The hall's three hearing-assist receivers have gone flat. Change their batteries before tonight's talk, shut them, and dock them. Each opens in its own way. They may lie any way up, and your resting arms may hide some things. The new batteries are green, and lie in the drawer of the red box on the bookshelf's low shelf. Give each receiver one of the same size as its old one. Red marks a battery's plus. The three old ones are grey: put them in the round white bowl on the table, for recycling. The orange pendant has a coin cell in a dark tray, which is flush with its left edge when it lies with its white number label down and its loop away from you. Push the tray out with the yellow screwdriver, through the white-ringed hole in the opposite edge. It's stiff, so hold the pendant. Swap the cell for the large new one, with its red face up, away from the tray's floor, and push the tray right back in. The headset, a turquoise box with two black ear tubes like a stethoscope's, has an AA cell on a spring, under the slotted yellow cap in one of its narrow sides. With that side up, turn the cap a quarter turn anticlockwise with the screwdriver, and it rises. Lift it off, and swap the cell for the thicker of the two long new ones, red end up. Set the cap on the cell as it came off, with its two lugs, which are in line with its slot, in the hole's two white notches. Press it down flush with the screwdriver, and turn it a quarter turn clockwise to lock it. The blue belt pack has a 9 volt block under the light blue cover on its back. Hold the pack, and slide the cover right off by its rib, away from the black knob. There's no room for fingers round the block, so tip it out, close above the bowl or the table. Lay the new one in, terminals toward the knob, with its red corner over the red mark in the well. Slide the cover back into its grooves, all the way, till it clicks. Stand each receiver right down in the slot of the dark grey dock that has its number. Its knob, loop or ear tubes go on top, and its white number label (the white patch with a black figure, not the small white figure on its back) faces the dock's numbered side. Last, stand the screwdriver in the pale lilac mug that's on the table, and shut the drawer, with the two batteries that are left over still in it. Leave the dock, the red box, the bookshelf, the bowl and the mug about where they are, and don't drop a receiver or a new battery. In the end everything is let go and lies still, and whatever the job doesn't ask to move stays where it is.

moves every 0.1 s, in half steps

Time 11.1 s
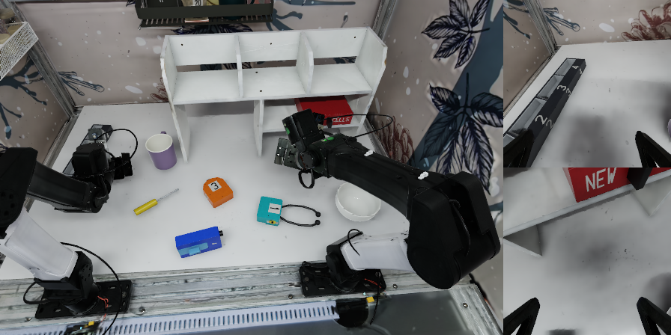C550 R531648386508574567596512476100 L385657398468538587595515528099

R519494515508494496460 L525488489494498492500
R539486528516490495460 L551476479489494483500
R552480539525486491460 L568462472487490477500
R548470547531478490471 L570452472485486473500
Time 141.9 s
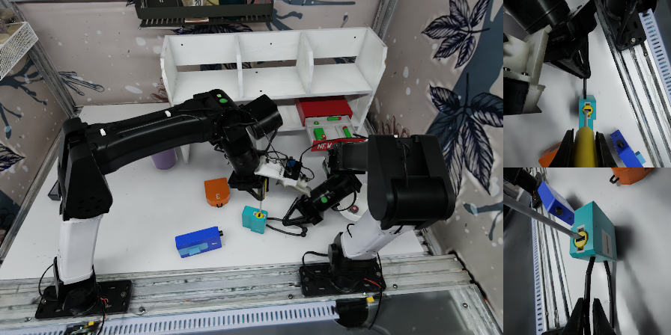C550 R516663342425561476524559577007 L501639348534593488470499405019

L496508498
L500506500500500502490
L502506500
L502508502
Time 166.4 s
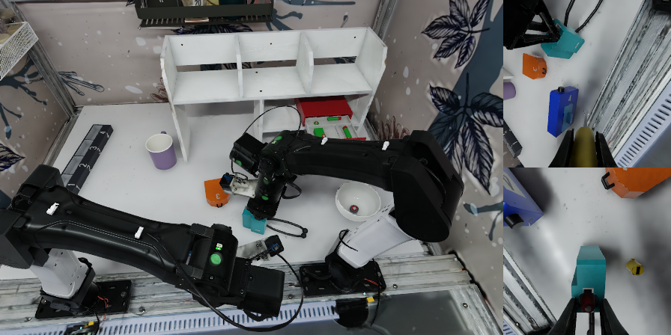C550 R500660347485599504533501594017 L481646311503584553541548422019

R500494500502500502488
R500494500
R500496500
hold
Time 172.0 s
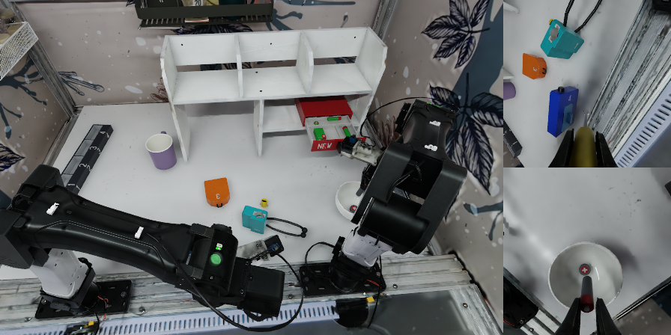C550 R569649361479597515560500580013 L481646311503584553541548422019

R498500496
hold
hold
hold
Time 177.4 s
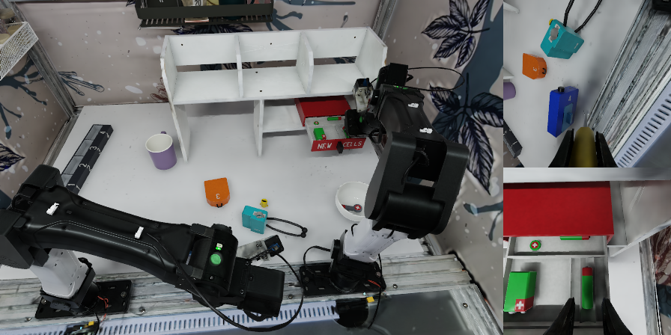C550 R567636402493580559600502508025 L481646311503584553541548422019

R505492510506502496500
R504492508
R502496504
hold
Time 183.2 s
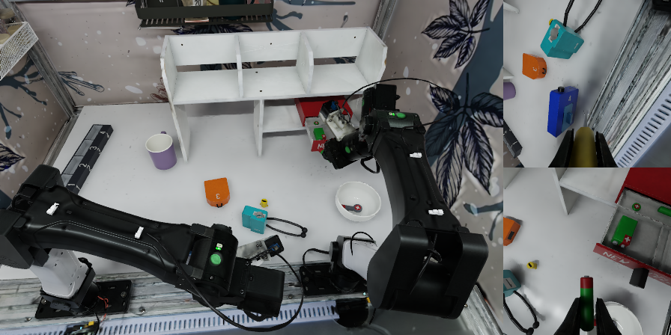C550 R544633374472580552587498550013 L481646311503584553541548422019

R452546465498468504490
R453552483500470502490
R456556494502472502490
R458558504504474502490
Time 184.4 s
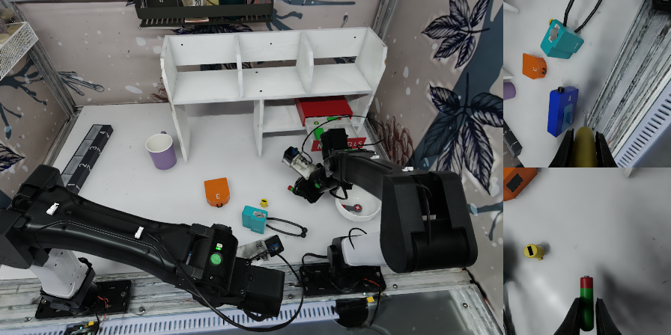C550 R527668371458585532564503576013 L481646311503584553541548422019

R477514515510488507490
R481512511510490507490
R484510507508490506490
R486510503506492504490
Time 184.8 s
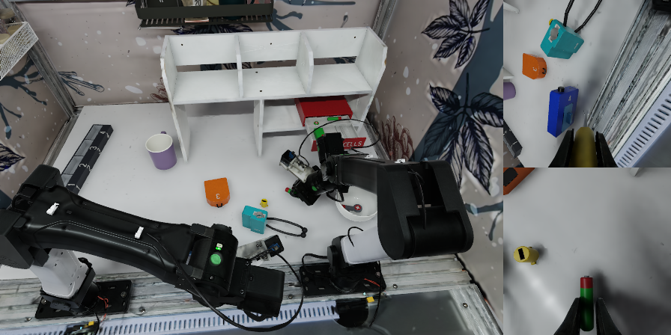C550 R526672373457584533563501578013 L481646311503584553541548422019

R488506503504492504490
R488506501504494504490
R490510501504494504490
R490512499504494504490
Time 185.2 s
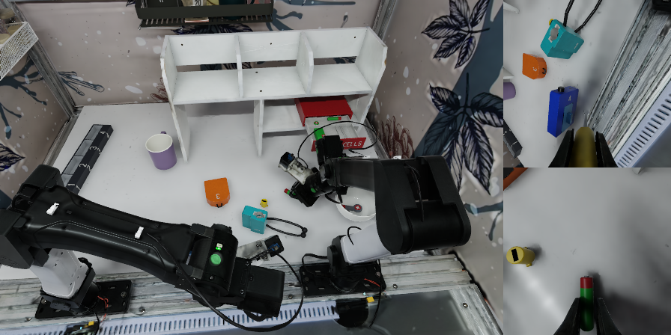C550 R526674373457584534562501578013 L481646311503584553541548422019

R490512499502494504490
R490504499502494504490
R490498501504494504490
R492498498502494504490
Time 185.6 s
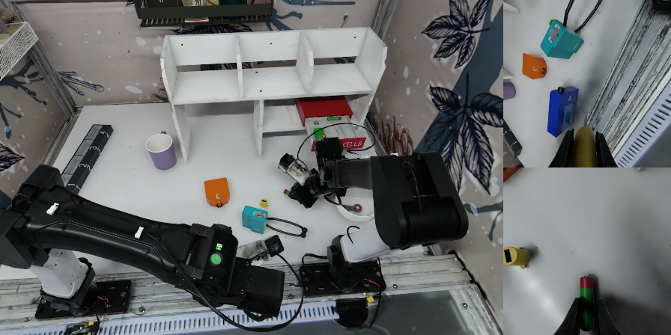C550 R526676374456583534562500578013 L481646311503584553541548422019

R492498496500494504490
R492498494500494504490
R492498494500494504490
R494498494
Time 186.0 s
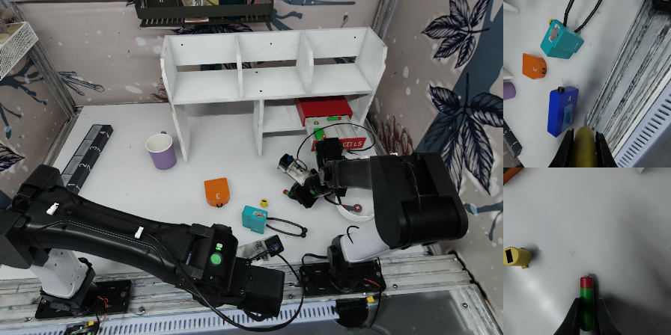C550 R525676374455583534561500579013 L481646311503584553541548422019

R494498496
R496498496
hold
hold
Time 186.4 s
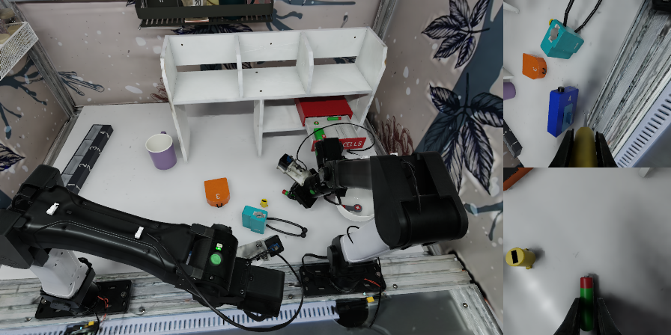C550 R524675373454582534560501580013 L482646311503584553541548422019

hold
hold
hold
hold
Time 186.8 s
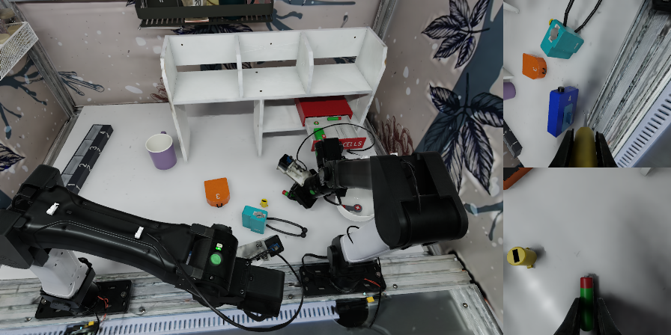C550 R524676373454582533560501580013 L482646311503584553541548422019

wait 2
R502502502498502500490
R502504502
R502504502498502500526
R502504502498502500526
R502504502498502500521
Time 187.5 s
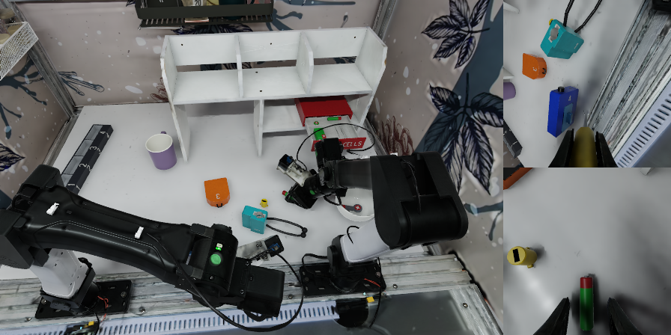C550 R524676373454582533560501580037 L482646311503584553541548422019

hold
hold
hold
hold
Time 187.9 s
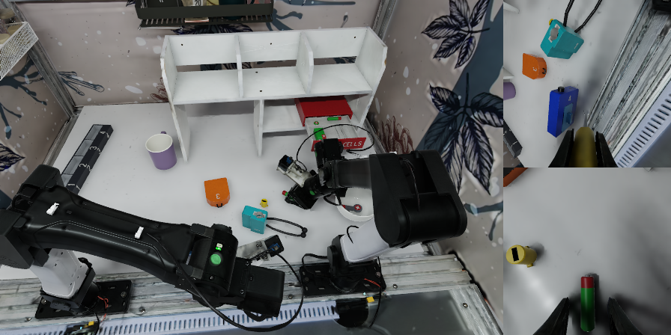C550 R524676372454583532560502580037 L482646311503584553541548422019

R500498504
R500482504
R500466504
R500466506498500496500
R500468508498500492500
R498482504487500479500
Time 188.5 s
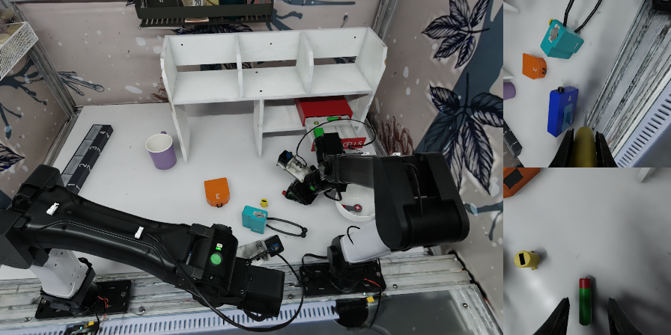C550 R524672374455584531559502580037 L482646311503584553541548422019

R498490500478500467500
R502494500472502458500
R510498499468504454500
R517502491467506450500
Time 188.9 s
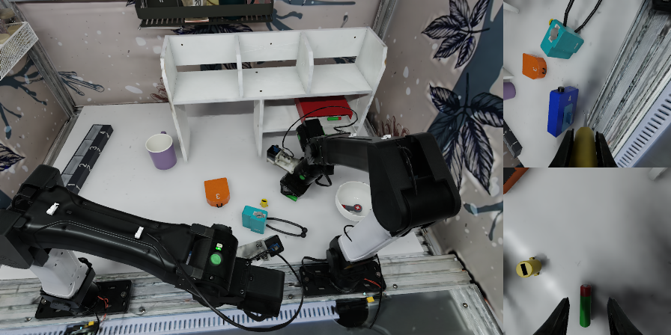C550 R521671376468593520558502582037 L482646311503584553541548422019

R519504489465506448500
R519502487465506448500
R521502485465506448500
R521500483467504448500
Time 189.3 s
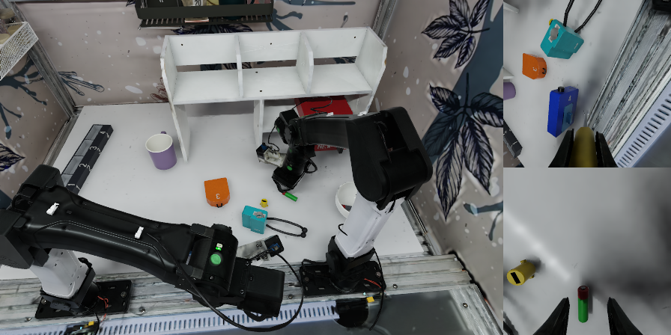C550 R520671377489599505558502581037 L482646311503584553541548422019

R521500481467504446500
R521498481465502446500
R521496481465502446500
R523494479465502446500
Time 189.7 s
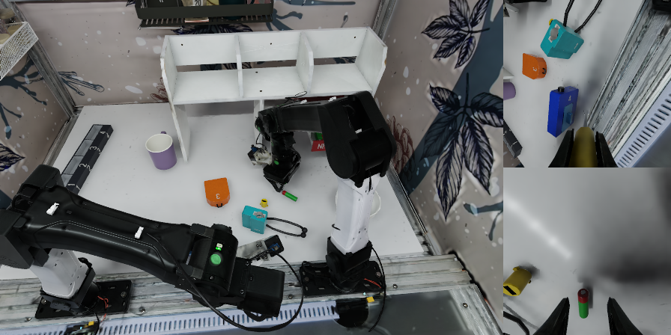C550 R519672379510599490559502580037 L482646311503584553541548422019

R525490475465502446500
R527488473472500456500
R529486474480500469500
R529482474487500479500
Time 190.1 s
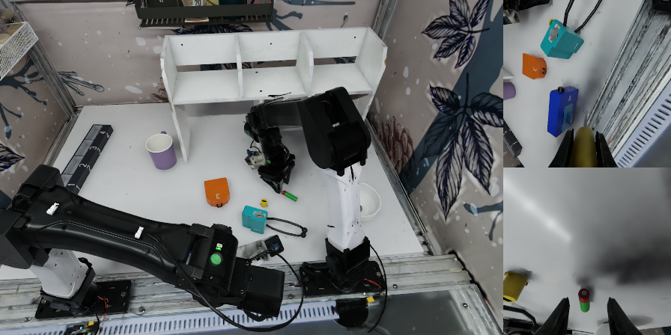C550 R519673378524595480561502579037 L482646311503584553541548422019

R525482479491498483500
R519486485493498486500
R517486487495496488500
R515490489495496490500
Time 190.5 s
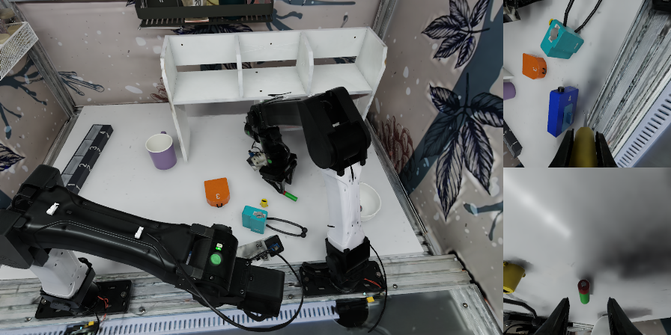C550 R521672376528594478561501579037 L482646311503584553541548422019

R511494491496498494500
R504496494
hold
hold
